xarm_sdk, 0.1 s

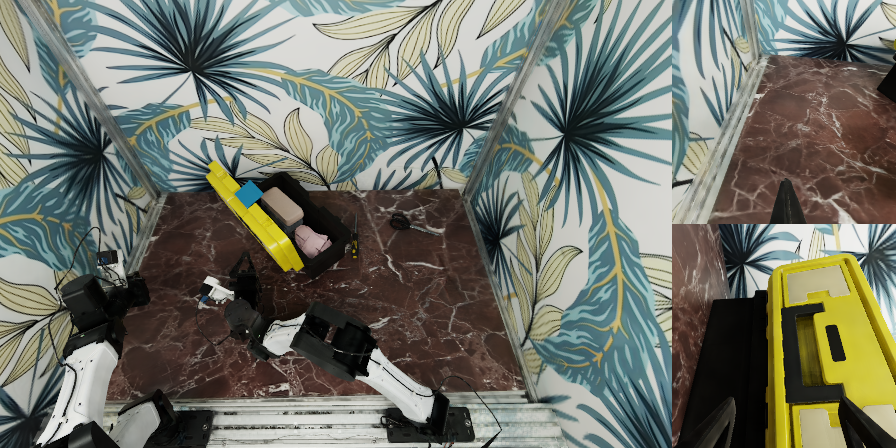R 361 143 154, 100 6 4, -4 -2 100, 75. L 312 411 181, 86 14 -48, 17 -99 0, 0. Camera -86 -82 925, 60 -1 -80, -1 -100 0
right.set_servo_cartesian([361.3, 143.2, 153.6, 87.6, -1.3, 93.5])
right.set_gripper_position(668)
left.set_servo_cartesian([311.8, 411.1, 180.6, 179.6, -61.2, 10.0])
left.set_gripper_position(0)

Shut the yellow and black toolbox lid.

right.set_servo_cartesian([385.6, 150.2, 145.3, 86.6, 5.3, 92.8])
right.set_gripper_position(663)
left.set_servo_cartesian([311.8, 411.2, 180.8, 179.8, -61.2, 9.8])
